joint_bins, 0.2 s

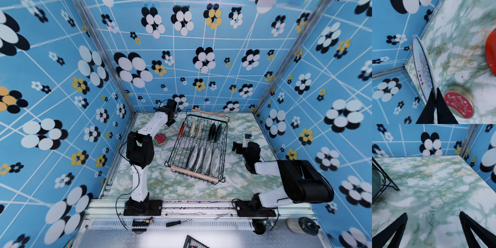R joints 0 90 20 42 7 3, 375 -323 64, 87 -13 -47, -13 -99 2, 93. L joints -16 123 110 -47 -22 36, 526 218 146, 53 24 -81, -56 -62 -55, 5. Camera -47 67 798, 64 1 -77, 1 -100 0

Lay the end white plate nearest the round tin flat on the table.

128 128 128 128 128 128 255 128 128 127 129 128 128 0
